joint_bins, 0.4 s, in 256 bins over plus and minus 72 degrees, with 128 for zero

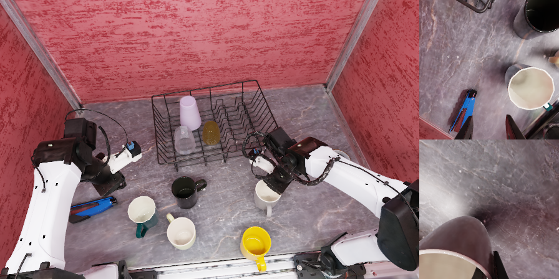R joints 26 83 56 -54 -4 -17, 240 -179 95, 12 11 -99, 68 -73 0, 8. L joints 3 75 74 -78 11 55, 247 283 205, 20 -17 -96, -80 -59 -6, 36. Camera -82 43 854, 56 -4 -83, -9 -100 -2

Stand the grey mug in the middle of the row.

158 148 153 127 132 153 0 128 128 128 128 128 128 96
